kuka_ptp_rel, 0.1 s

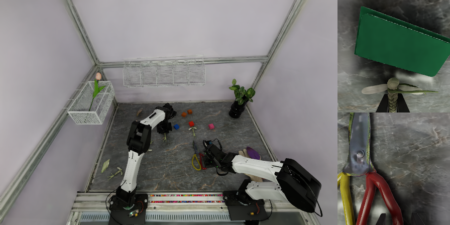R joints 43 72 26 -19 12 33, 210 -159 20, 46 13 -88, 13 -99 -8, 30. L joints -26 135 111 -66 -1 -31, 413 108 21, 0 0 -100, 10 -100 0, 10. Camera -131 63 880, 66 1 -75, -3 -100 -4

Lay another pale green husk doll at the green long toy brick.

R: GRIP(30.2)
L: PTP_REL {A1 0.05, A2 -0.10, A3 -0.10, A4 0.01, A5 0.00, A6 0.07}
L: GRIP(4.9)
